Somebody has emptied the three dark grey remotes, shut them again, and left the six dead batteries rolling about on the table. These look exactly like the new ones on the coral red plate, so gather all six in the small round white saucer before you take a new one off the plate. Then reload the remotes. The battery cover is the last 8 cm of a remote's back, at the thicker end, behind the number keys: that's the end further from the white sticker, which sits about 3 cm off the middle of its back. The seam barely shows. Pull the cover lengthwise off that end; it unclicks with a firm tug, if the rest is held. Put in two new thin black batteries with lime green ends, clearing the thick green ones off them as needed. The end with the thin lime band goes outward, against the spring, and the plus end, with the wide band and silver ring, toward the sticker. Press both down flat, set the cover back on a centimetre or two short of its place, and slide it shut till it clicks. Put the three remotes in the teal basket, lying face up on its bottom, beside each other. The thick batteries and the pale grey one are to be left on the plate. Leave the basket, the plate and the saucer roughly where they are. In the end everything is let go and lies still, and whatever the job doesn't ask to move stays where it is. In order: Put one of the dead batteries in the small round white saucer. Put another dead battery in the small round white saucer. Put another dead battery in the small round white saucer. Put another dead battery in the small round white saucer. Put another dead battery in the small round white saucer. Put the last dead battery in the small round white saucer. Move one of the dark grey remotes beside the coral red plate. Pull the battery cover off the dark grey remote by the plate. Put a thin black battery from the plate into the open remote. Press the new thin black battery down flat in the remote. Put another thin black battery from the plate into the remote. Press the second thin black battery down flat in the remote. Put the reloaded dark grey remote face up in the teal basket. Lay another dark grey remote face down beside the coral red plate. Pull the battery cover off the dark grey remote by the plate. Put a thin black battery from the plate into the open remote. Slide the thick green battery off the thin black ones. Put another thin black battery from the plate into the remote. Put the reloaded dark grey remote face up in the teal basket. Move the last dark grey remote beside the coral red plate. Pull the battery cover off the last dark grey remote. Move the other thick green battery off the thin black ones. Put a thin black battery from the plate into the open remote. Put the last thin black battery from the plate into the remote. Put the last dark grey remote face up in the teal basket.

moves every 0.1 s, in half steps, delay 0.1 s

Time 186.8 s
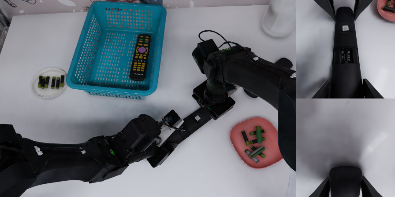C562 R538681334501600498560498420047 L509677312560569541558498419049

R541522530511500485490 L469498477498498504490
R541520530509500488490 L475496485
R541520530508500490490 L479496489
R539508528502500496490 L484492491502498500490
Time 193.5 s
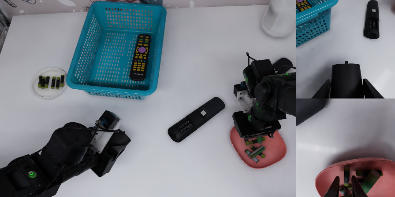C562 R562677312501600497598500518019 L474662306550568554574498433049

R500520504
R500516504
R500508506
R498504506
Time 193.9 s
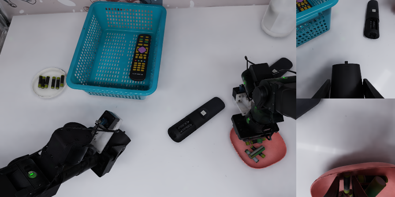C562 R562680312501600496598500518019 L474662306550568554574498433049

R498500506
R500500504
R500500502502502500482
R500500502502502500482
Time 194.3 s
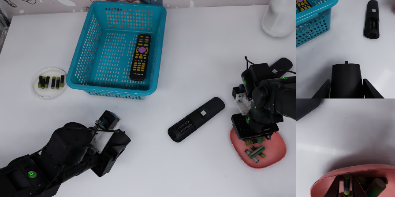C562 R562680312501600497598500518014 L474662306550568554574498433049

R500500502500502500492
R500500500500502500492
R500500500500502500492
hold
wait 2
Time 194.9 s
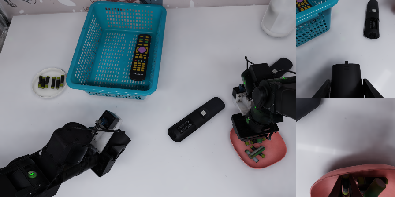C562 R562680312501600497598500518010 L474662306550568554574498433049

hold
R500484500
R500468500
R500448502
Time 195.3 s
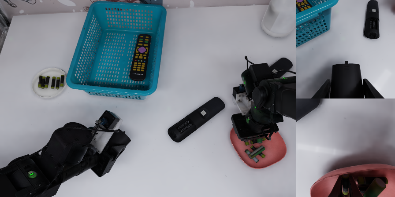C562 R562680312501600497599500517010 L474662306550568554574498433049

R500428504
R482416509506480504492
R466412507506460506492
R442434505504424508492
